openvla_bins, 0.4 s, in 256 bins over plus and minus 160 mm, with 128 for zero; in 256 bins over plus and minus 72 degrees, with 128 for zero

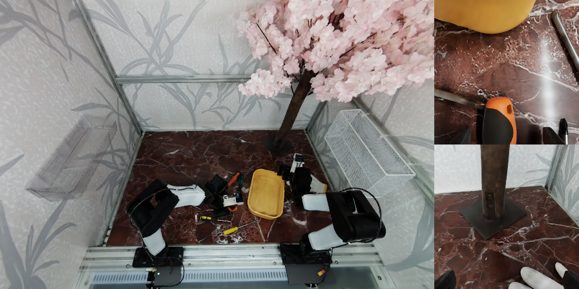R 385 106 920, 19 -52 83, 98 12 -14, 94. L 61 317 866, 58 56 60, 2 72 -69, 60. Camera 886, 0 -64 -77

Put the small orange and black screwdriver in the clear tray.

128 128 128 128 128 128 254 128 128 128 128 128 128 100
